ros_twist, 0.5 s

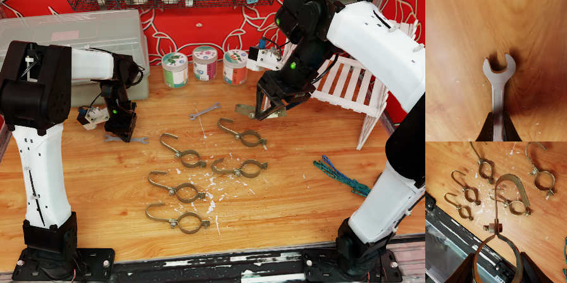R 241 -125 231, -4 38 -93, 55 -76 -34, 50. L 359 235 15, -1 1 -100, 100 -4 -2, 10. Camera -254 -4 708, 65 -1 -76, 0 -100 1

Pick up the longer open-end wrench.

right_twist: {linear: {x: 0.000, y: 0.000, z: 0.000}, angular: {x: 0.00, y: 0.00, z: 0.00}}
right_gripper: {position: 0.009}
left_twist: {linear: {x: 0.000, y: 0.000, z: 0.000}, angular: {x: 0.00, y: -0.01, z: 0.00}}
left_gripper: {position: 0.037}
